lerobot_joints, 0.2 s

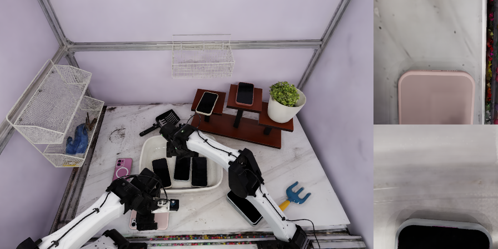R joints 48 145 134 -64 16 46, 398 69 48, 35 -1 -94, -1 -100 0, 88. L joints -36 58 38 -59 13 54, 118 168 76, 0 -29 -96, -100 3 -1, 88. Camera -116 57 878, 64 -1 -77, -2 -100 0
{"right_j1.pos": 47.7, "right_j2.pos": 144.9, "right_j3.pos": 133.5, "right_j4.pos": -64.0, "right_j5.pos": 15.6, "right_j6.pos": 46.4, "right_grip.pos": 99, "left_j1.pos": -36.2, "left_j2.pos": 58.0, "left_j3.pos": 38.0, "left_j4.pos": -59.5, "left_j5.pos": 13.1, "left_j6.pos": 53.8, "left_grip.pos": 99}

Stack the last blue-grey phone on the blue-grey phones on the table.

{"right_j1.pos": 47.4, "right_j2.pos": 144.4, "right_j3.pos": 133.1, "right_j4.pos": -62.9, "right_j5.pos": 17.5, "right_j6.pos": 46.1, "right_grip.pos": 100, "left_j1.pos": -36.2, "left_j2.pos": 58.0, "left_j3.pos": 38.0, "left_j4.pos": -59.5, "left_j5.pos": 13.1, "left_j6.pos": 53.8, "left_grip.pos": 100}
